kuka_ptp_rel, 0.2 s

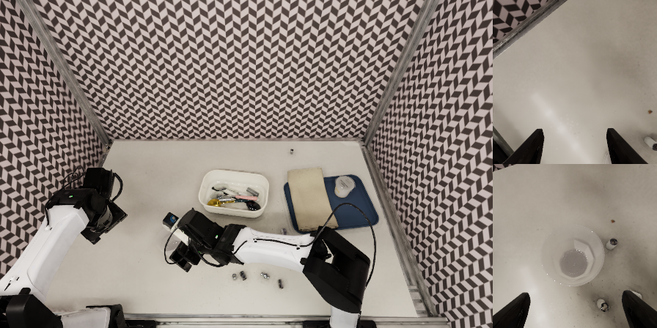R joints 64 104 70 -11 0 0, 220 135 114, 31 63 -71, 89 -45 -1, 89. L joints 2 73 62 -64 -18 -49, 252 364 153, 22 32 -92, 80 -60 -1, 59. Camera -111 -60 877, 64 1 -77, 0 -100 -1

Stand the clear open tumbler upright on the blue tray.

R: PTP_REL {A1 0.00, A2 4.77, A3 2.37, A4 2.24, A5 0.02, A6 0.01}
R: GRIP(89.5)
L: GRIP(58.8)
